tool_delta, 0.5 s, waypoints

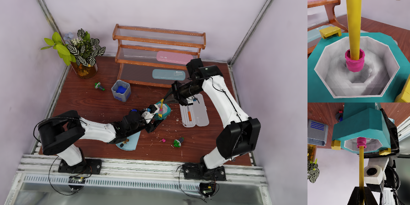R 68 641 389, -77 64 -8, 11 1 -99, 6. L 39 767 376, 76 33 56, 59 1 -81, 58. Camera 883, 2 86 51, 100 -2 0

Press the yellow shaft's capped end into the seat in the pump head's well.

R500500500500500500494 L506498498500499500459
